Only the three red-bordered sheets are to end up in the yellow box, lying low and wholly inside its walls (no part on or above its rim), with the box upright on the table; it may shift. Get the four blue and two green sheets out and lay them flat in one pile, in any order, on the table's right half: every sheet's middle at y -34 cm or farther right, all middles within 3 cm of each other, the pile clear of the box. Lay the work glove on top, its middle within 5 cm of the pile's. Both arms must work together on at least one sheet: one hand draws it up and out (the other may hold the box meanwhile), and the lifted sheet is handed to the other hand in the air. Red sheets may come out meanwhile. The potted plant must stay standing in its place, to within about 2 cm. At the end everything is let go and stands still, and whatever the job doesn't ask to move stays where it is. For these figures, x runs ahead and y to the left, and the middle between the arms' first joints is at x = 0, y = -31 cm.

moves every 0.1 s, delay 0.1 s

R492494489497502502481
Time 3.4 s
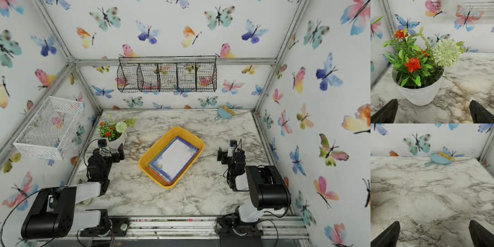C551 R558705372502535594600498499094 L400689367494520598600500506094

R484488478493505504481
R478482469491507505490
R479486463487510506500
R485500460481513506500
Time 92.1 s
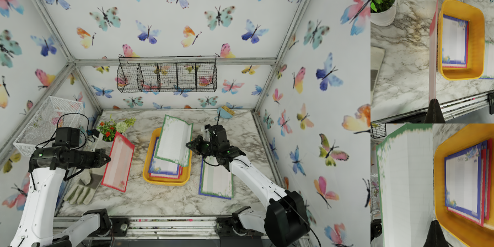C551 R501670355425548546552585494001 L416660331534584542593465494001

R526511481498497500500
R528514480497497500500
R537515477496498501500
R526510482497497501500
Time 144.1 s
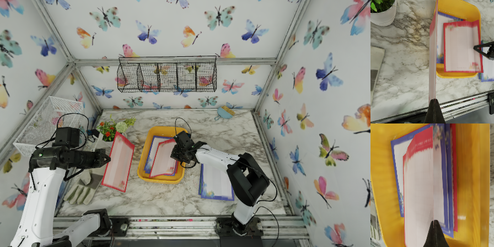C551 R485701359456582536583553483001 L416660331534584542593465494001

R497418503513497531500
R504415498512497534500
R501422502512498528500
R500418502514498529500
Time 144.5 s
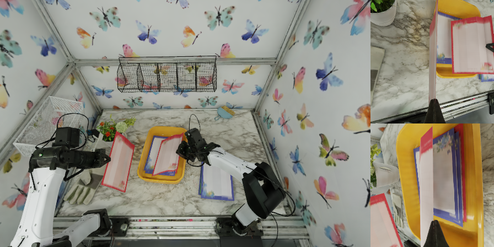C551 R488690358440570539570569482001 L416660331534584542593465494001

R494432501513497522500
R494443499512496517500
R494448503512497513500
R494453503512497511500
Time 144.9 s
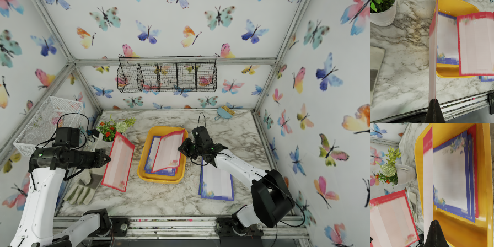C551 R489683358432561540560578483001 L416660331534584542593465494001

R495454504512498510500
R495455504512498510500
R496458504511498509500
R497466503509499506500
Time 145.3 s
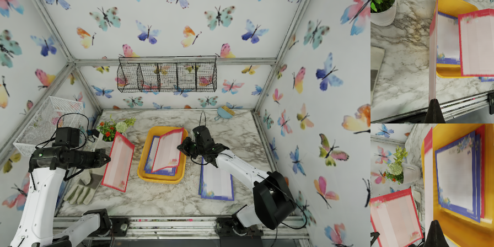C551 R488678358428556541556582487001 L416660331534584542593465494001

R498479503506499504500
R498490502503500501500
R499498501
hold
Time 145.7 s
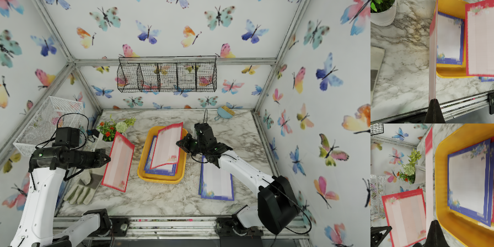C551 R487671359425550544552585493001 L416660331534584542593465494001

hold
R501503500
R501504499
R501504499
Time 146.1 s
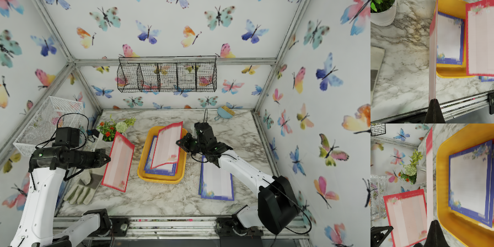C551 R487670359425549545552585494001 L416660331534584542593465494001

R501504500
R501503500
R501502500
R501502500
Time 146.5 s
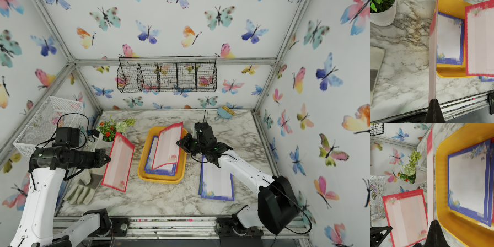C551 R487671359426550544552585493001 L416660331534584542593465494001

hold
hold
hold
hold
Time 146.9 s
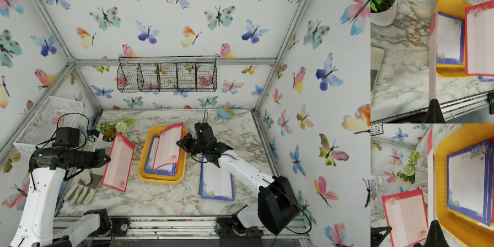C551 R487671359426550544553585493001 L416660331534584542593465494001

hold
hold
hold
hold
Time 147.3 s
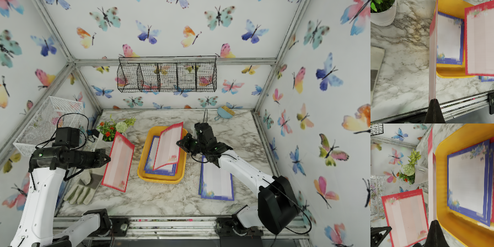C551 R487671359426550544553585493001 L416660331534584542593465494001

hold
hold
hold
hold
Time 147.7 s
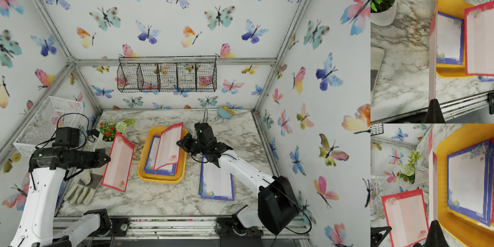C551 R487671359426550544553585493001 L416660331534584542593465494001

hold
hold
hold
hold
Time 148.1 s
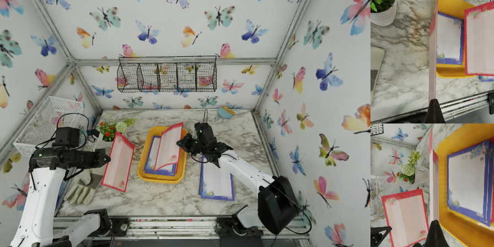C551 R487671359426550544553585493001 L416660331534584542593465494001

hold
hold
hold
hold
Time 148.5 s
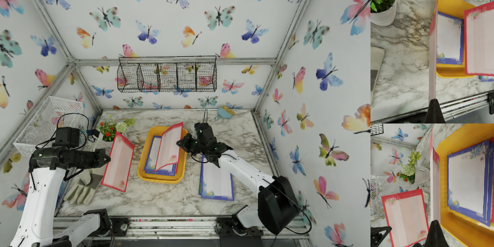C551 R487671359426550544553585493001 L416660331534584542593465494001

hold
hold
hold
hold
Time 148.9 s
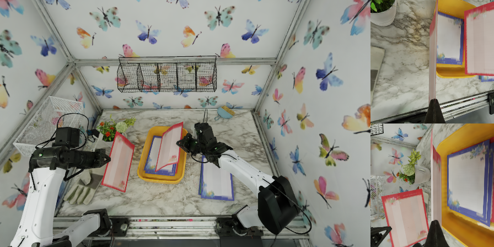C551 R487671359426550544553585493001 L416660331534584542593465494001

hold
hold
hold
hold
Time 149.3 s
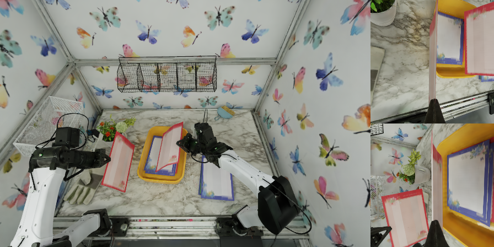C551 R487671359426550544553585493001 L416660331534584542593465494001

hold
hold
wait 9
R512501509
R525501517
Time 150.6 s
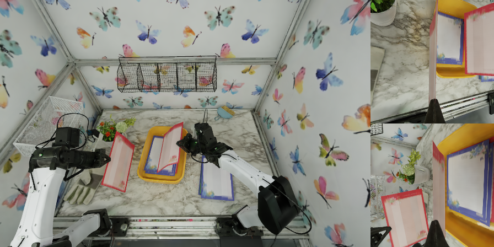C551 R487671359426550544553585493001 L416660331534584542593465494001

R535502523500500498500
R525503515
R521501511499496498500
R523497513499495499500
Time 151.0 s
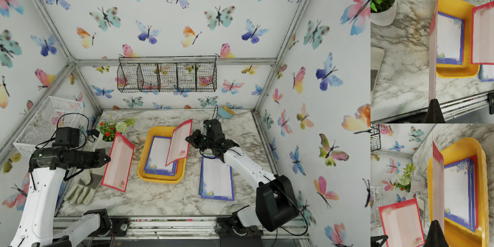C551 R498673366429551549554584490001 L416660331534584542593465494001

R529495518500496499500
R523495515500497499500
R521497512499495499500
R523497513499495499500
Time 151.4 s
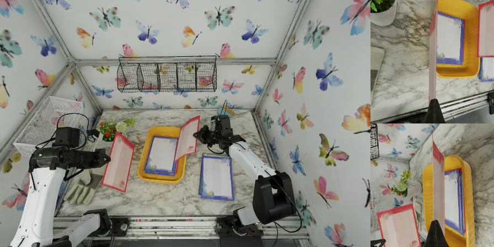C551 R509674373431553549556582490001 L416660331534584542593465494001

R529497517499495500500
R524497513499496500500
R522498511499495500500
R523497512499495500500
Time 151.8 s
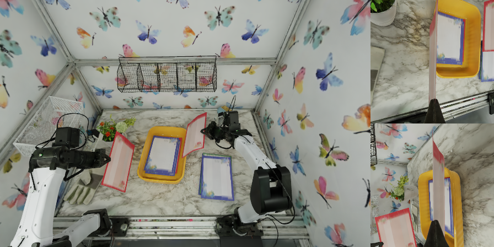C551 R519674379432555549558581489001 L416660331534584542593465494001

R528497517499496500500
R523497512499497500500
R522499511498496500500
R523500512498495500500
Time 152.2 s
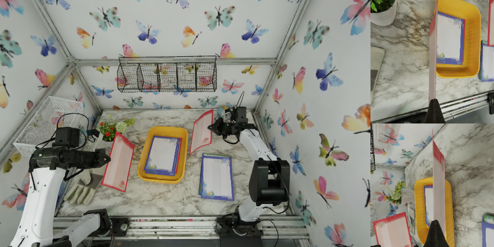C551 R529675385434556550559580489001 L416660331534584542593465494001

R528500518498496500500
R523501512498497501500
R519507510498496500500
R518512512497496500500
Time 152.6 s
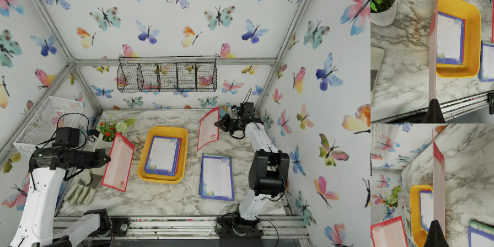C551 R539676392435558550561578489001 L416660331534584542593465494001

R522516519498496499500
R517513513498497500500
R515517511498497499500
R511521511498496498500
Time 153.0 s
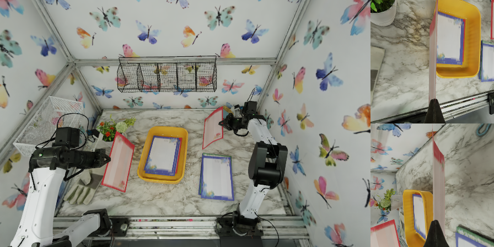C551 R546682397437561548564576488001 L416660331534584542593465494001

R514527518499497497500
R510523513498497497500
R515526509498499496500
R519525508499499494500
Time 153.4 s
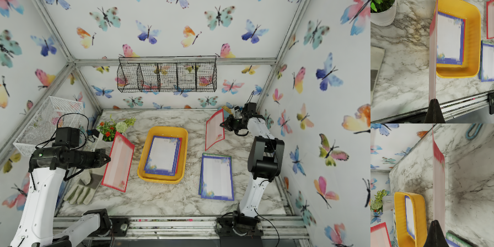C551 R549691401438563545567574488001 L416660331534584542593465494001

R522527508499499493500
R527533506499499491500
R528535502499499490500
R525531500499499491500
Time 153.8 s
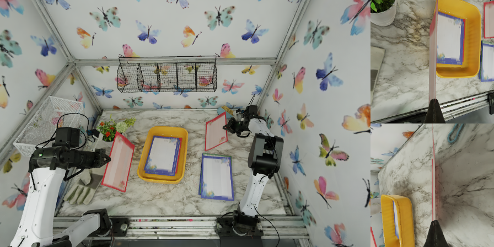C551 R556700403442569545572568488001 L416660331534584542593465494001

R523532498499499491500
R519534496498499492500
R516535495497499493500
R511528495497499495500
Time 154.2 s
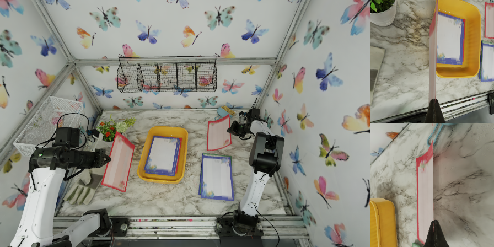C551 R562707403449573545578562489001 L416660331534584542593465494001

R509524496497499496500
R507521496497499497500
R507521496497500497500
R506521495497500498500
